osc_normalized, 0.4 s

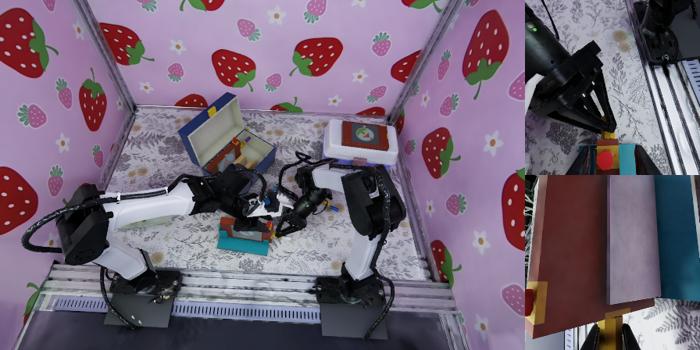R 152 -89 79, -52 63 -57, 70 -7 -71, 17. L 145 -50 152, -11 -74 -67, -99 14 0, 34. Camera -194 -42 911, 56 1 -83, 4 -100 1

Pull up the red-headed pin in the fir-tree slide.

[0.002, 0.001, -0.002, 0.002, -0.004, 0.002, 1.00, 0.001, -0.002, -0.007, 0.005, 0.000, 0.003, 0.24]
